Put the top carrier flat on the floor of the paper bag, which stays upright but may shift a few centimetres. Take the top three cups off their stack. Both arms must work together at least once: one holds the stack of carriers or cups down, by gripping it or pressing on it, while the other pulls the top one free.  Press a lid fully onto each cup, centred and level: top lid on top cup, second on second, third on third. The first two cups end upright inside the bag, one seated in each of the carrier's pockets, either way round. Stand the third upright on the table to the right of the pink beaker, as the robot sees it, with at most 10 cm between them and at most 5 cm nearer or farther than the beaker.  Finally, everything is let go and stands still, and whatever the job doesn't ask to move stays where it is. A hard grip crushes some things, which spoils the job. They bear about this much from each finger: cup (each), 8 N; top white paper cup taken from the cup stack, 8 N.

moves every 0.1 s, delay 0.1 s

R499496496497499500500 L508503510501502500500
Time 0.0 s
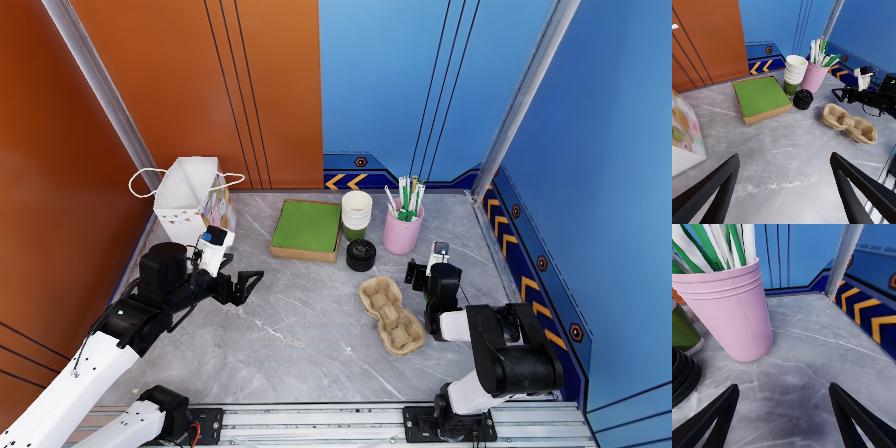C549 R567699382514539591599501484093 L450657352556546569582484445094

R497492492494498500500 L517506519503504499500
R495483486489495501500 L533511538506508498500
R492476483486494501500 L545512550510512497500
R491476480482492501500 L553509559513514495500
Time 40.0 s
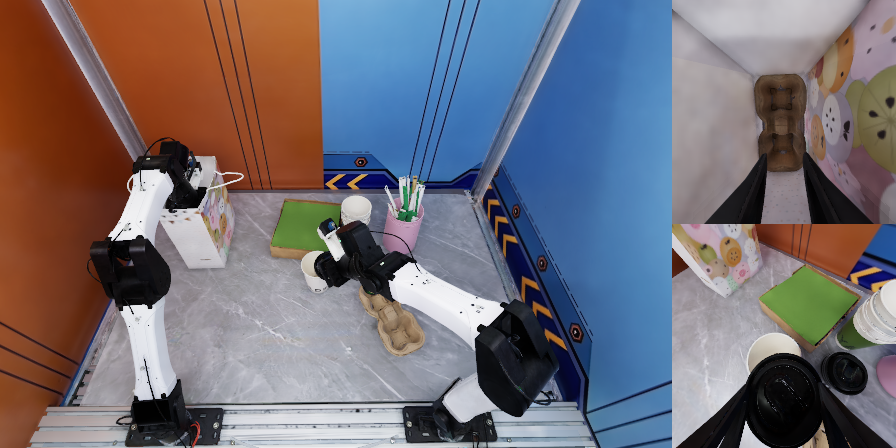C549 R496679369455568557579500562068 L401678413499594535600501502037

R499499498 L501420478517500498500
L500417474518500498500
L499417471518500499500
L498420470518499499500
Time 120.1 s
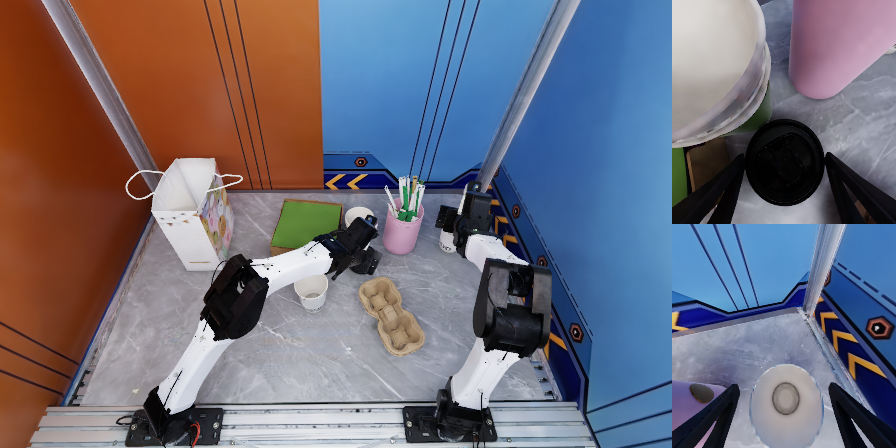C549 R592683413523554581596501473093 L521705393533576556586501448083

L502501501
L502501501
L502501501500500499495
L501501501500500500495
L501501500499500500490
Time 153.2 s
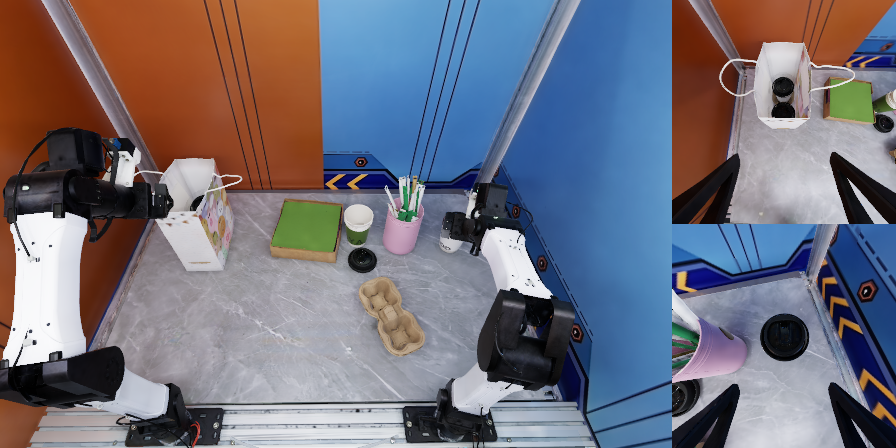C549 R588675393514575564597501477092 L401629372498576565600499504094

R502480507508500498500
R501481507508500498500
R501486507506500498500
R501493505503500499500
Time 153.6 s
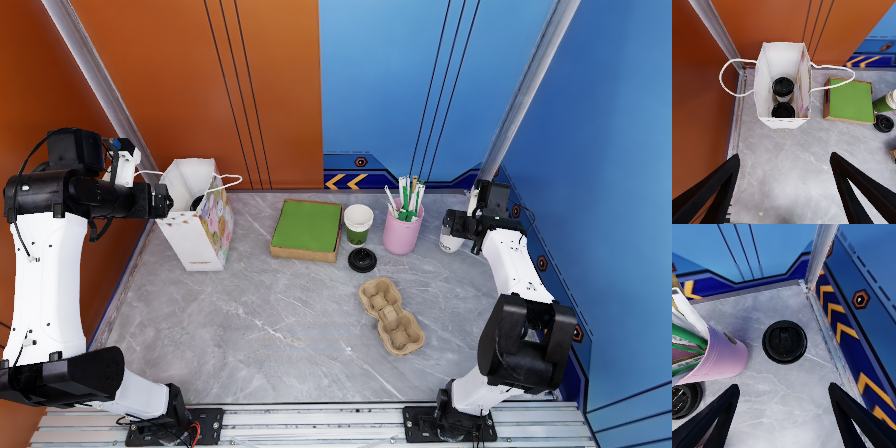C549 R588672394515572568597501477092 L401629372498576565600499504094

R501498503
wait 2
R503506510
R505512519
R508522535500500500495
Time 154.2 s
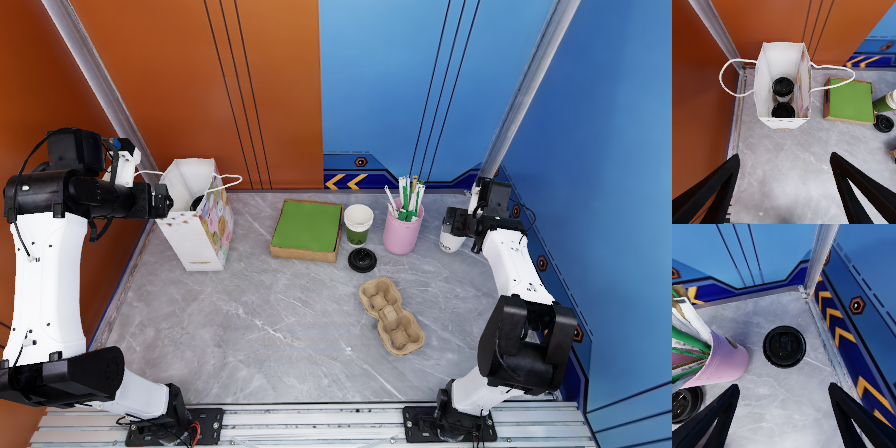C549 R588671395516570569597501477092 L401629372498576565600499504094

R510531545500500500495
R510532542500500500494
R508528534
R505520522
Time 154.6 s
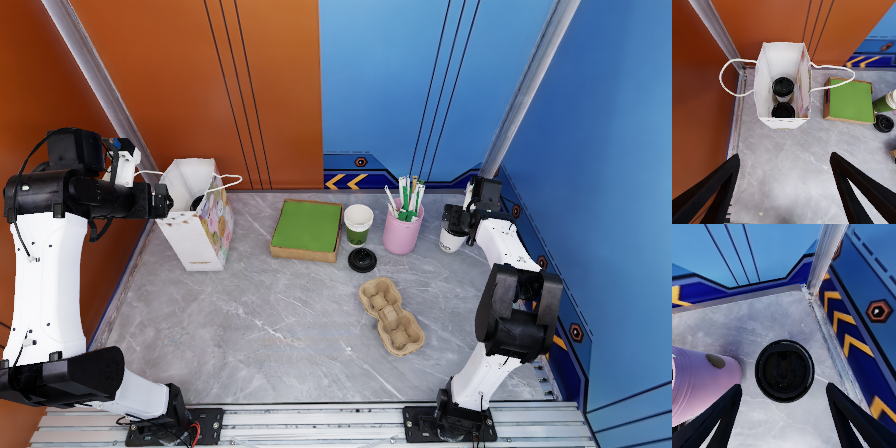C549 R591681407516572568597500477087 L401629372498576565600499504094

R503516515
R503512510
R502514507
R501516503
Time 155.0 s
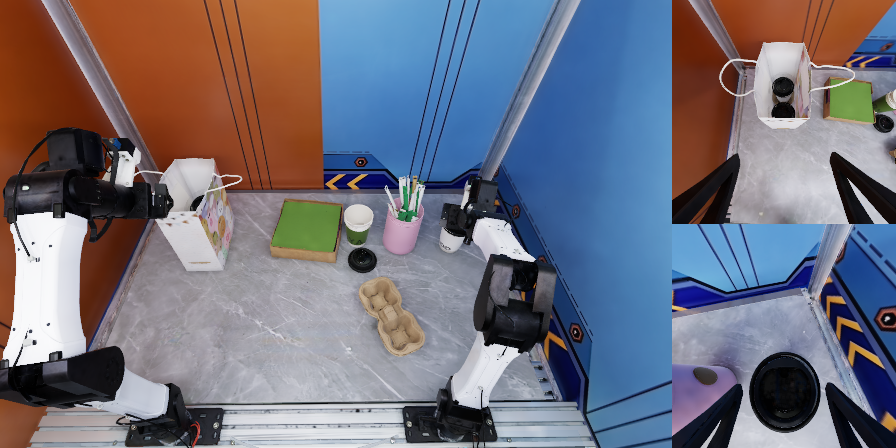C549 R592683411516569570597500477086 L401629372498576565600499504094

R499518500
R499517498497500501500
R499517498496500501500
R499518497496500501495
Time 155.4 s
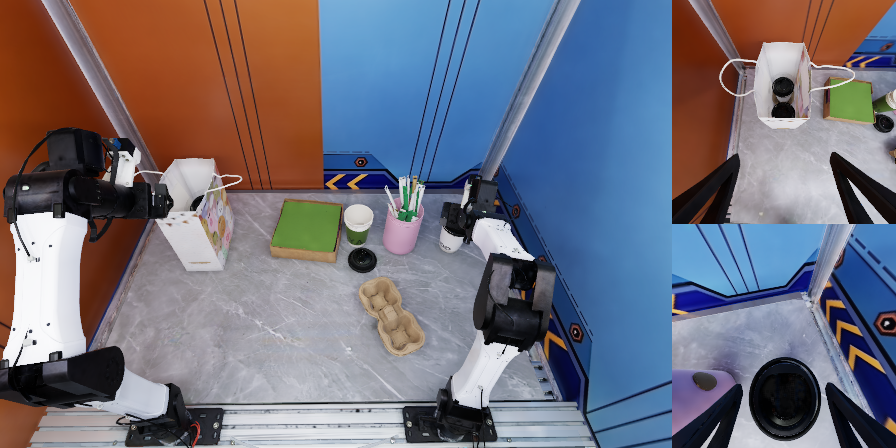C549 R592683413516568572597500477086 L401629372498576565600499504094

R499518497496500501495
R499516496496500501490
R500511497497500501490
R500504499499500500490
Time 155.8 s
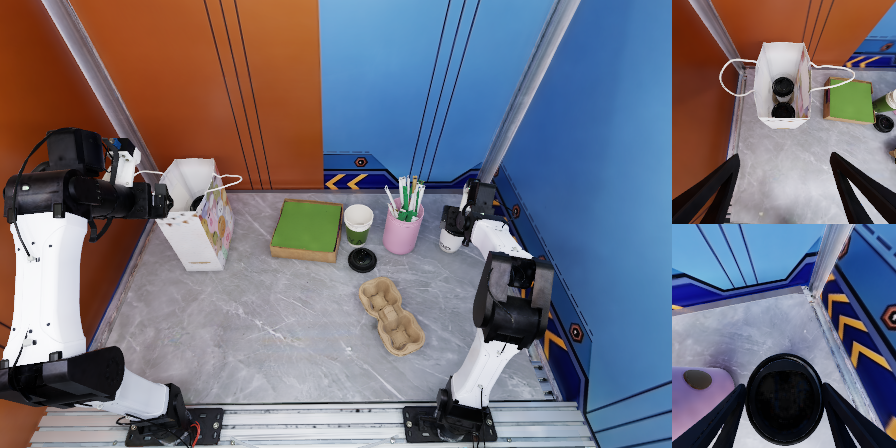C549 R592687412516570570597500477076 L401629372498576565600499504094

R500501499500500500490
R499500499500500500490
R500500499500500500490
R499500499500500500495
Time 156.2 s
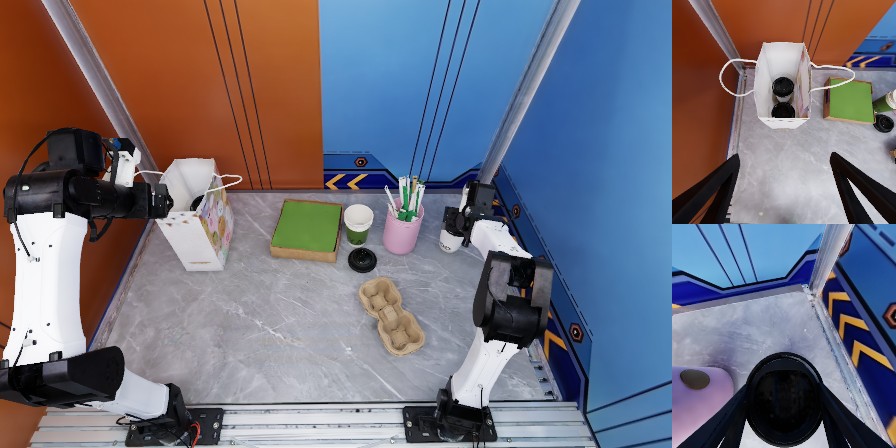C549 R592688412516570570597500477068 L401629372498576565600499504094

R500500499500500500495
R500500499499500500495
R500500499499500500505
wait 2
R500503499
R500505499
R500507499
R500509499
R500509499
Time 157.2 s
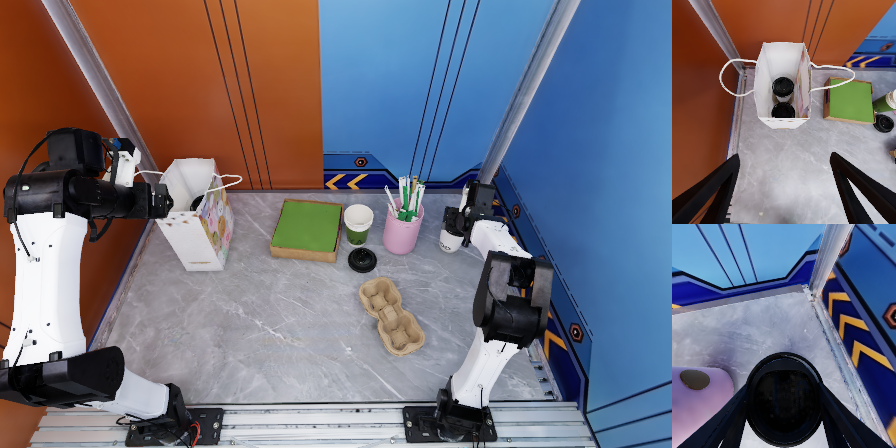C549 R592688412516570570597500477068 L401629372498576565600499504094

R500508499
R499509498
R499509498
R500506498
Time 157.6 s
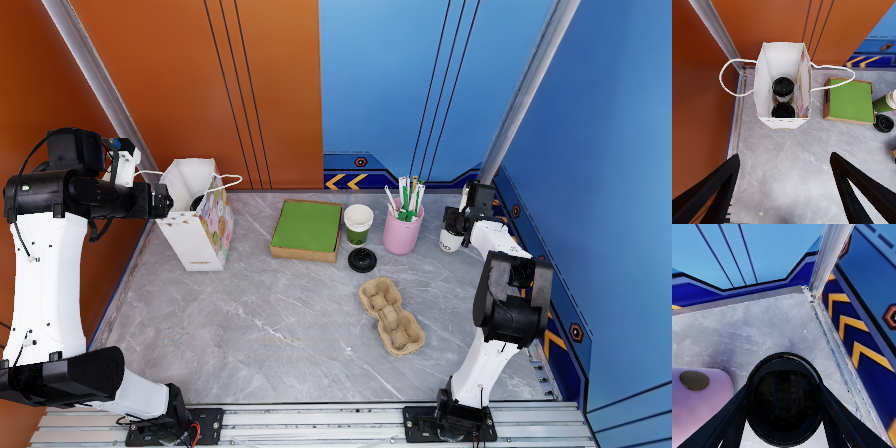C549 R592687412516569570597500477068 L401629372498576565600499504094

R500504497
R500499497
R499495497
R499491497
R499487497
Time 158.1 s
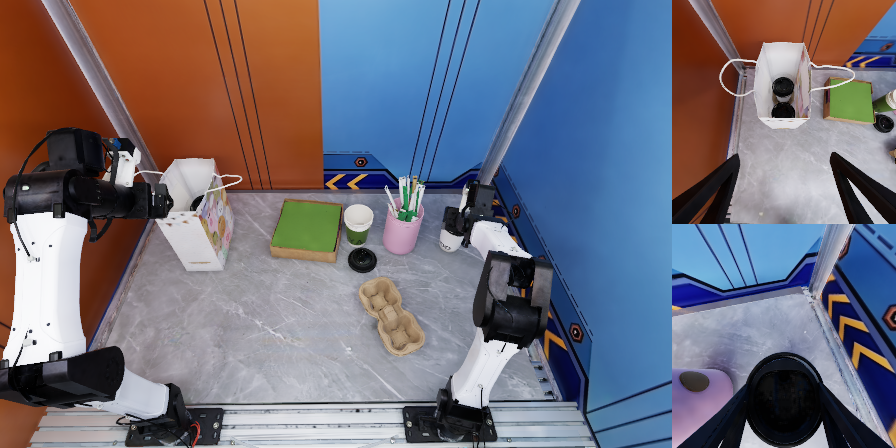C549 R592688412516569571597500477068 L401629372498576565600499504094

R499486498
R500485499
R500485500
R500485501
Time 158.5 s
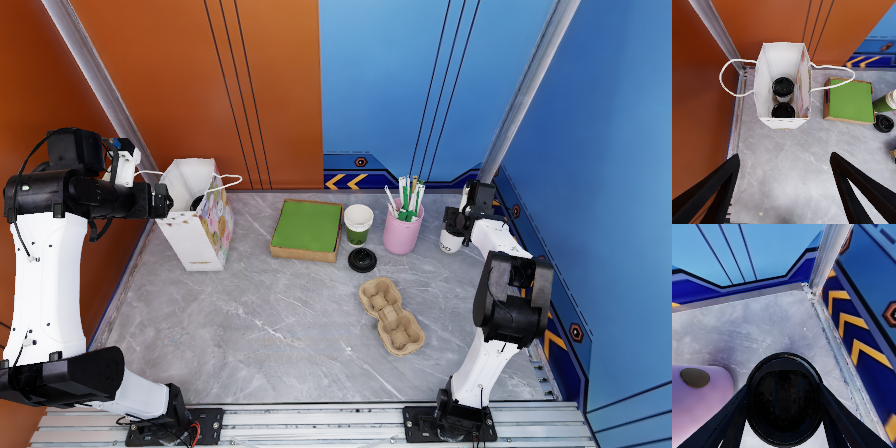C549 R592687411516571568597500477068 L401629372498576565600499504094

R500485501
R500485501
R500485502
R501486503503500500500
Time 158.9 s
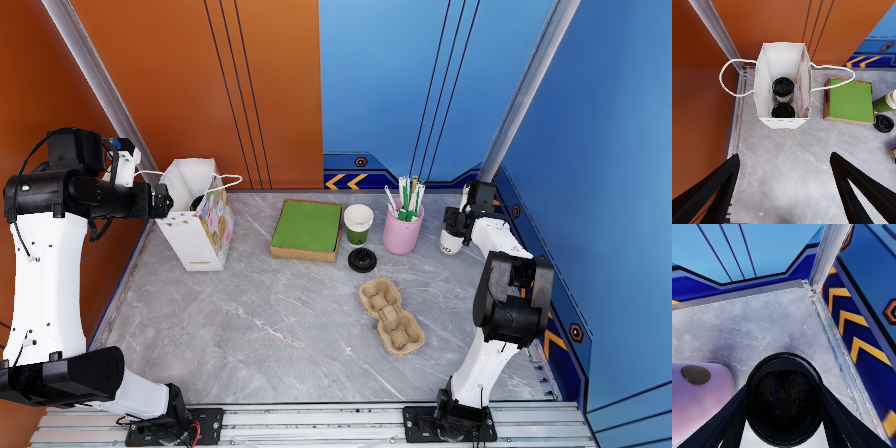C549 R592687411516573567597500477068 L401629372498576565600499504094

R501486504504500499500
R501488505504500499500
R500489504504500500500
R501490503504500500500
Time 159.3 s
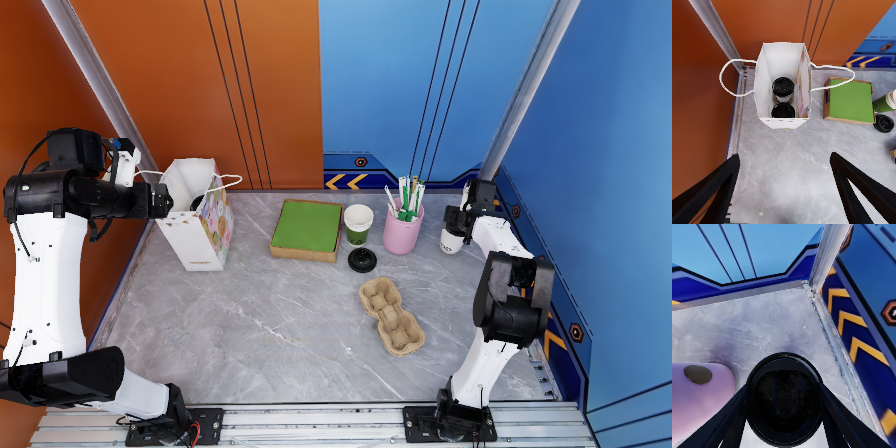C549 R592686411516573567597500477068 L401629372498576565600499504094

R501491503503500500500
R500493503503500500500
R499496503
R499499502
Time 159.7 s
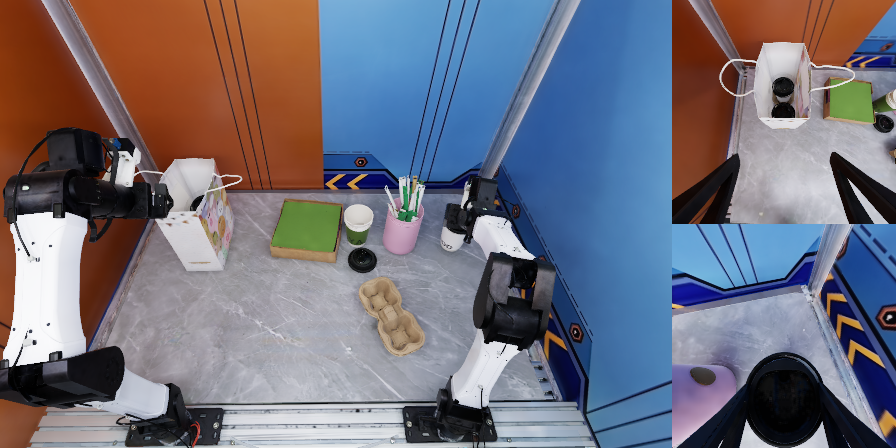C549 R592684411516571568597500477068 L401629372498576565600499504094

hold
hold
hold
R499502499
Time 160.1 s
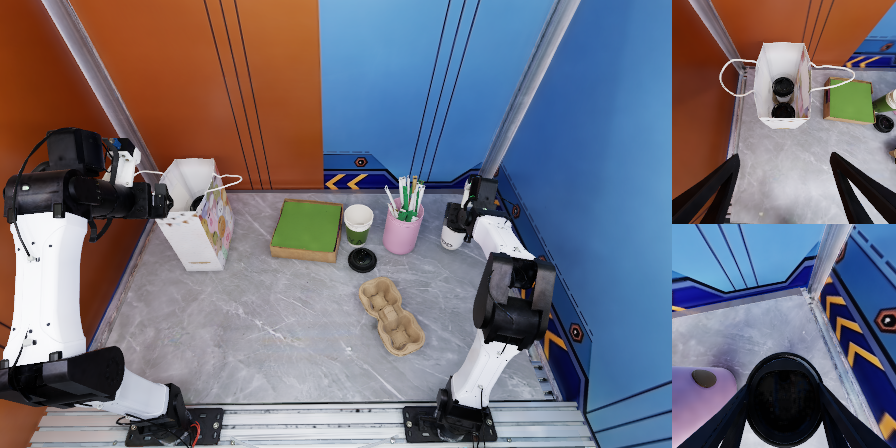C549 R592683412516570569597500477068 L401629372498576565600499504094

R500502499
R500502499
R500502499
R500502499
R500502499
R499505499
R500508499
R500513499
R500518498
R499518498
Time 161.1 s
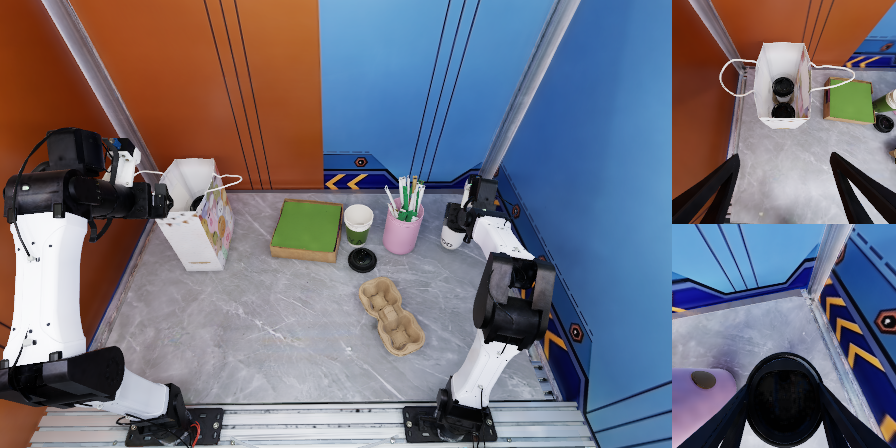C549 R592684412516570570597500477068 L401629372498576565600499504094

R500516499
R500513500
R500512499
R500512499
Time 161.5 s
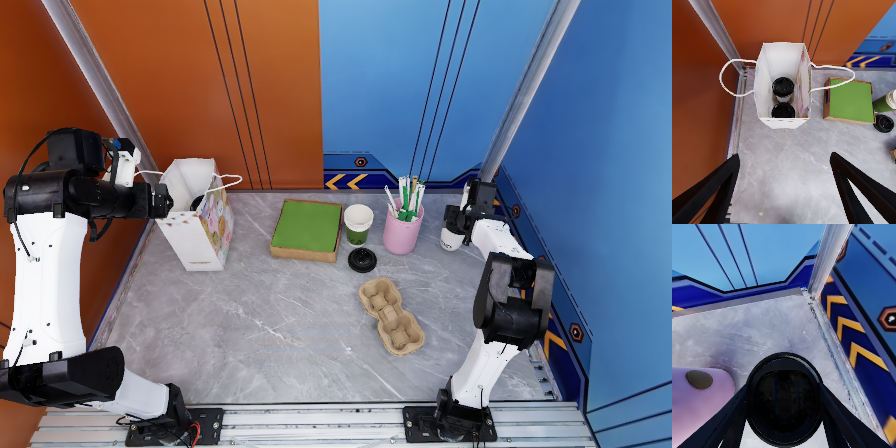C549 R592685412517569570597500477068 L401629372498576565600499504094

R500513498
R500512498498500500519
R499512498497500500519
R499512498497500501512
